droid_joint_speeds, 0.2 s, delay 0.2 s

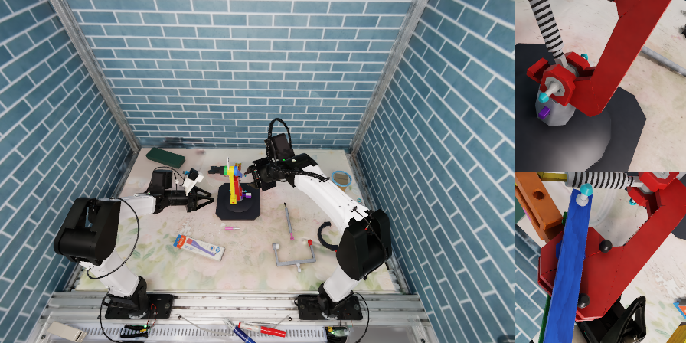R joints 28 93 85 -41 -23 94, 352 -40 240, 35 63 -69, -71 -31 -64, 34. L joints -7 97 46 7 59 18, 350 114 122, 26 -90 -36, -86 -38 34, 36. Camera -151 -63 861, 65 -1 -76, 0 -100 1

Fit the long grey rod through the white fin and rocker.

[-0.05, 0.08, 0.10, -0.34, 0.22, -0.70, 0.63, -0.03, -0.04, 0.02, -0.65, -0.16, 1.05, 0.60]
